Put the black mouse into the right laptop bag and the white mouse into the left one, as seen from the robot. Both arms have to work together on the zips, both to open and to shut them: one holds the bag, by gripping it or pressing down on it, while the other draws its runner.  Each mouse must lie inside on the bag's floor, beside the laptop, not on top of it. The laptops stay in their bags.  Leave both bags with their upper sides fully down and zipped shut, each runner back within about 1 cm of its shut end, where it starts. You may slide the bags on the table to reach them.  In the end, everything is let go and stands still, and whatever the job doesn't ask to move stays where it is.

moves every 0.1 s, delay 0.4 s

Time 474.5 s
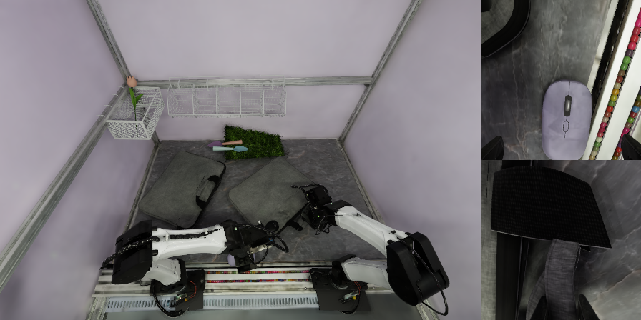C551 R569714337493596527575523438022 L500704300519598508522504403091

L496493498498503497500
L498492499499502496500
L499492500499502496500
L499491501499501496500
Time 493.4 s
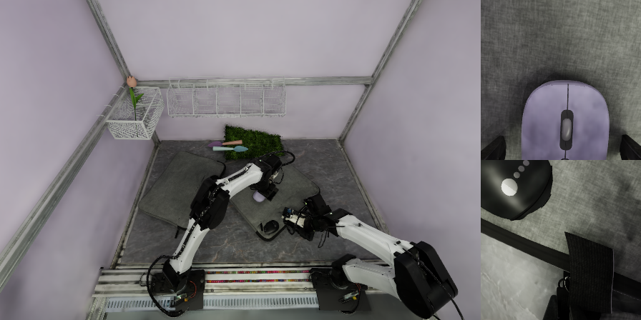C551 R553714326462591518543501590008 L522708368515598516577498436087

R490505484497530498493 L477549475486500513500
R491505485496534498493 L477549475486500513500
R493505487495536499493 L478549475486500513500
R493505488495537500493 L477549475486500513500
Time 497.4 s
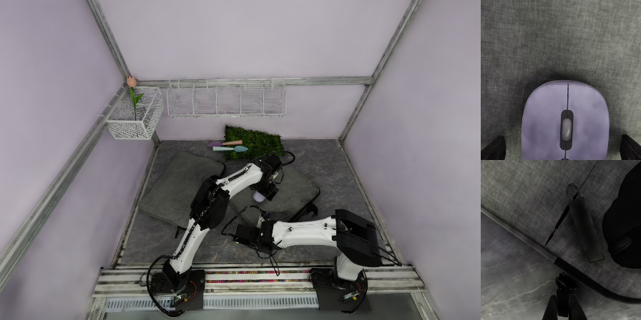C551 R511714314491594532595517473008 L522708368515598516577498436087

R491495506504501504493 L477549475486500513500
R492495505504500504493 L478549475486500513500
R493495505503500504493 L478549475486500513500
R493496504503500503493 L478549475486500513500
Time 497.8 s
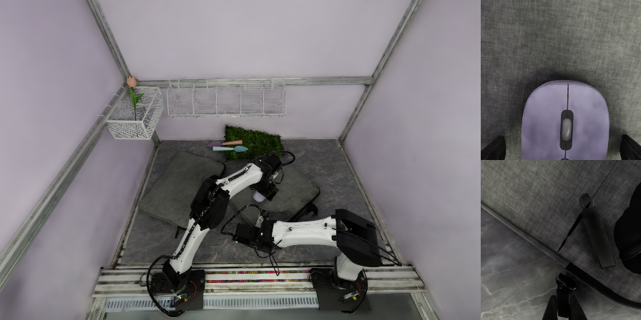C551 R509714316490593534594520473008 L522708368515598516577498436087

R495498501501500502527 L481540479488500511500
R497500498500500500527 L485532483491500508500
R499487497499500499520 L489524487494500506500
R511479495498500494500 L492516491496500504500
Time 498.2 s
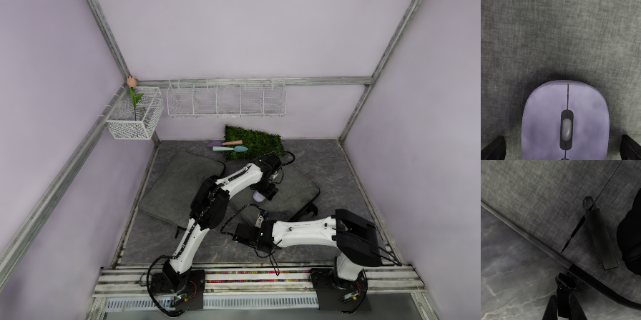C551 R509714316489593535594521473008 L522708368515598516577498436087

R527477497496502491500 L495508495498500502500
R552485493492503486500 L499501499501500499500
R573501492488504481500 L499487499
R582512493486506479500 L498473499
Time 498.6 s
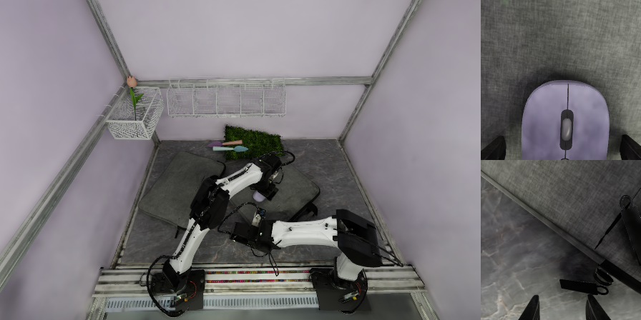C551 R502709318480590539591532474034 L522708368515598516577498436087

R574523488485504478500 L498473498
R574530483483503477500 L496462498
R574529481482502479500 L493455495
R568528478483501480500 L494461494
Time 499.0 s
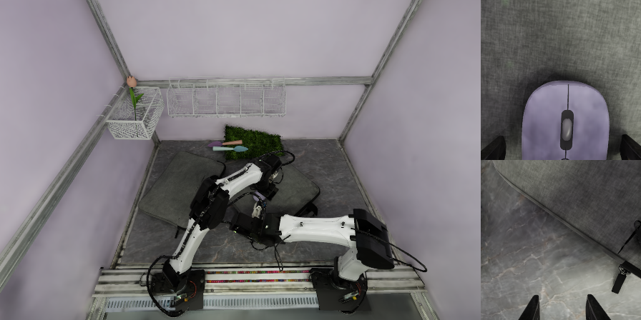C551 R502696323474586544587541472034 L521708369516597516577498436087

R570524479482501481500 L481466495499499501500
R570524478481501481500 L469473494498497501500
R564526475481500481500 L472475493
R568526476480501481500 L468473493499498500500
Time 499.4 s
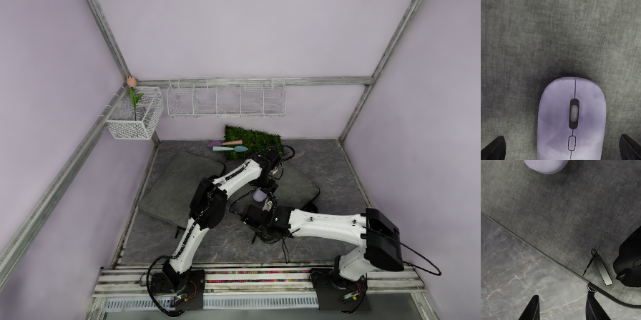C551 R512697328481588544585537463034 L521701370516597517577498437088

R568526474480500482500 L467471493500499499500
R562527470480499483500 L476472492
R565525471479500483500 L473474492501500498500
R565525471478500484500 L469475494501500498500
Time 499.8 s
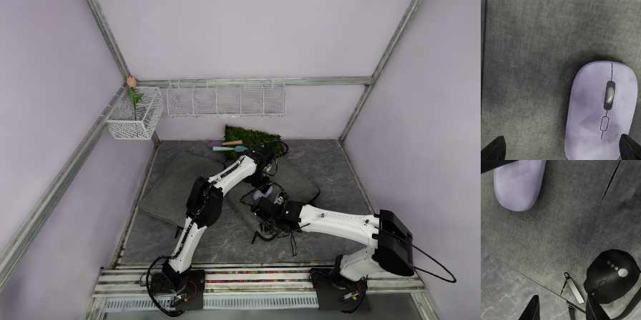C551 R522696332485589543583535457034 L512700372512598514581499441088

R572526472477502484500 L463476493500499498500
R561526468477500484500 L474474497502500497500
R558525465476499485500 L475474497502500497500
R559526465475499486500 L473476495501501497500
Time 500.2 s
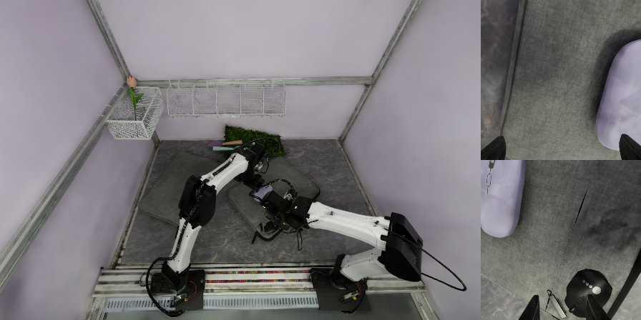C551 R531696336488590542581533452034 L503699372509599512583499445088

R565525466475501487500 L467478494500500497500
R568524465474502488500 L461477495500499497500
R563524463473501489500 L460477496501498497500
R560524461473501490500 L463477494501499498500
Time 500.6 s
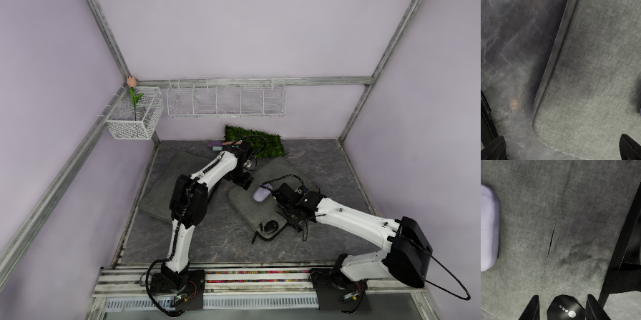C551 R542696340494591541579530446034 L491699373506599511586500449088

R557525460472500491500 L465478494500500498500
R541524455473498493500 L465478494500500498500
R525523450474495495500 L464479493499500498500
R512522448475494497500 L477480490
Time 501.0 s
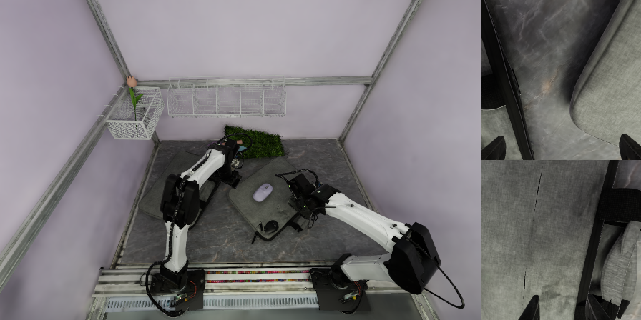C551 R558695346501592538574525437034 L477698374505599509589500455088

R509522448476495498500 L481480489500502498500
R509522449477496498500 L483481489500502498500
R509521449477496498500 L483480489500502498500
R509519452478497497500 L488480490501502497500
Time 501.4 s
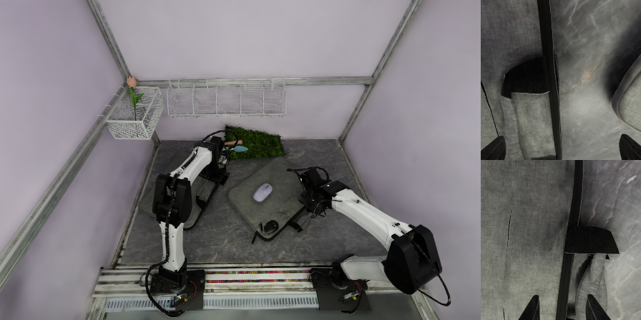C551 R568696348507594535571520433034 L463698377504600508592500461088

R509514460481498497500 L491482490501502497500
R509509468485499497500 L495484489501503497500
R508507474488499497500 L496485490501503497500
R508505480491500497500 L496484491501502497500
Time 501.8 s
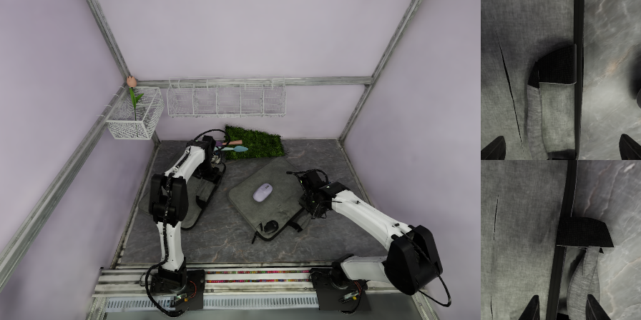C551 R568698345506595529573516434034 L456698377503600507593500463088

R507502486494500497500 L497484493502502497500
R506501491496500497500 L499485493502502497500
R504500494498500498500 L499486492502503497500
R502500498 L499486493502503497500
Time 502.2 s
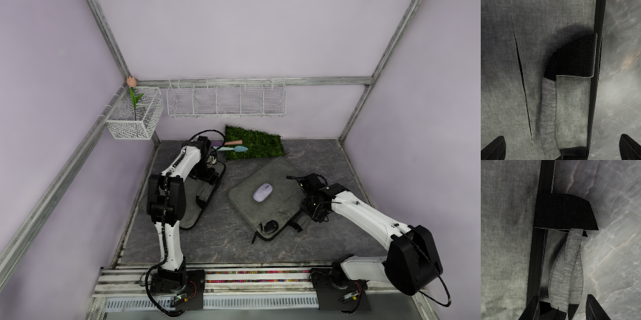C551 R569701339505598520574510434034 L451699376502600505593500464088

L501485493502503497500
L504483494503503497500
L507483494503503497500
L507483494503503497500
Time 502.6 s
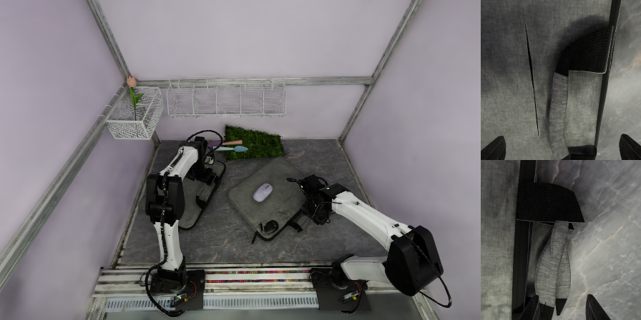C551 R570701336507599515575505434034 L449700376502600504594499465088

L507482494503503497500
L507482493503503497500
L507483494503503497500
L505487496502502498500
L503494498
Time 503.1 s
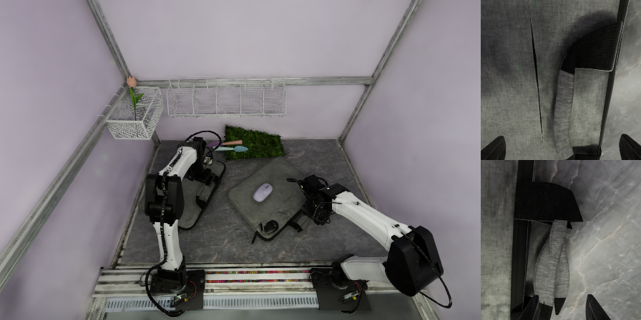C551 R570701336507599515575505434034 L447700376502600504594499465088

L502501498
L501503498
L501502499
L501502500
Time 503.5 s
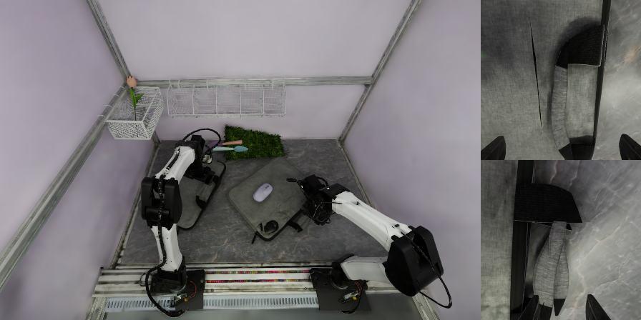C551 R570701336507599515575505434034 L448696375505600508593499463088

L501502500
L501502501
L500502501
L500502501
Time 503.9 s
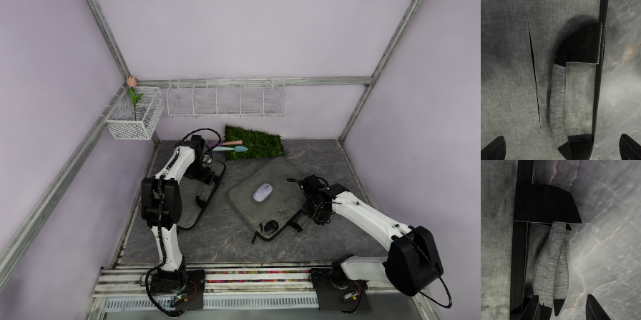C551 R570701336508598516575505434034 L449695375505600507593498463088

L500502501
L500502501
L500502501
L499502501
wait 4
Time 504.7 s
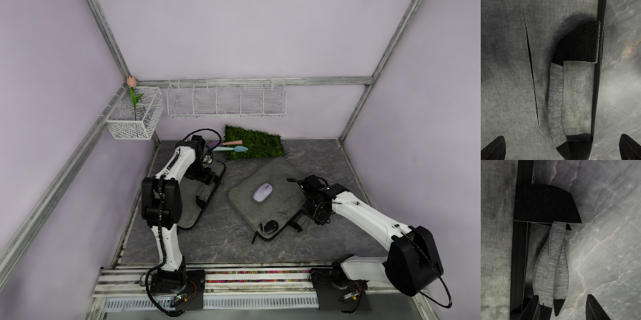C551 R570701336508598516575505434034 L449696374505600506593498463088

R500512501499499500508 L497511501500499500463
R499521502499498500508 L495520500500499500463
R499527502499497500505 L494527499500499500480
R499519503500497500500 L495522498
R498514505501497501500 L496518502
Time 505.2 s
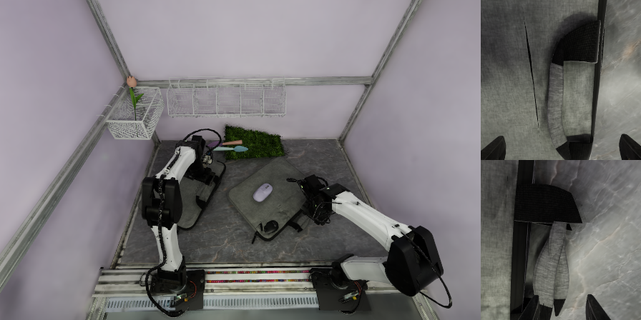C551 R570701336508598516575505434036 L449696374505600506593498463079

R498512506 L496515503
R499514503 L496516502
R500514502 L496517500
R499512502 L496515500
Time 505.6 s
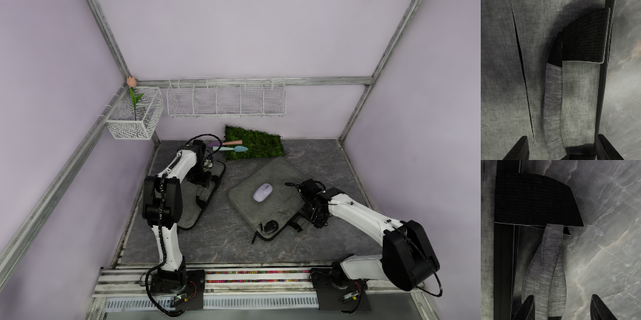C551 R570708335508599514576503435042 L449702373505600505593497463051

R499511502 L496514500
R499511501 L496513499
R500511501 L496513499
R500508501 L496511498
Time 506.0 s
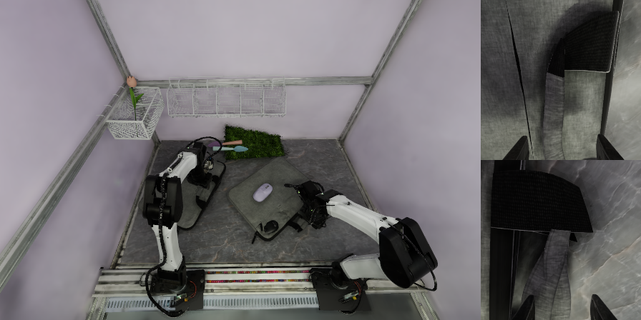C551 R570712336508599515576504435042 L449706374505600506593498463051

R500505500 L496508499
R500503500 L496508498
R501503499 L496508499
R501503499 L496508499
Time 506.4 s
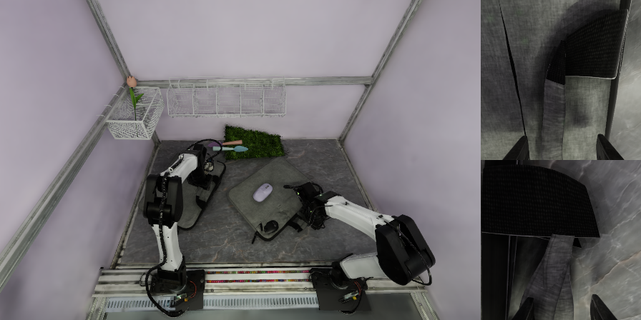C551 R570714336508598516576504435042 L449708374505600507593498463051

R501503499 L496508499
R500502498 L496508499
R500502499 L496508498
L496508499
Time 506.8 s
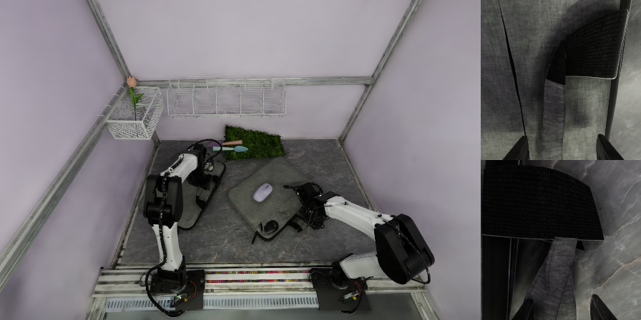C551 R570715337507598516576505436042 L449708374505600507593498463051

L496508499
L496508498
L496508498
L496508499
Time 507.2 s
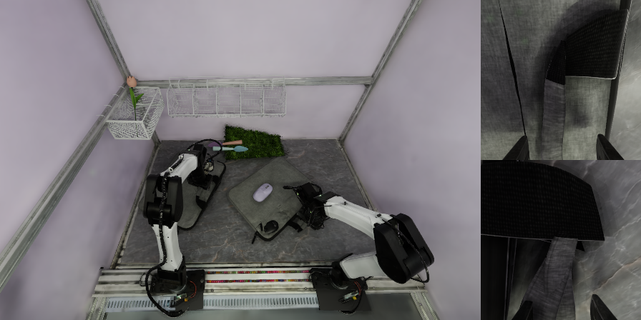C551 R570715336507598516577504436042 L449708374505600507593498463051

R498500502500501500460 L496503498499500501460
R497500504500501500460 L496498498499500501460
R497499504500501500480 L497498497498500500469
R497499504500501500484 L499499496498500500484
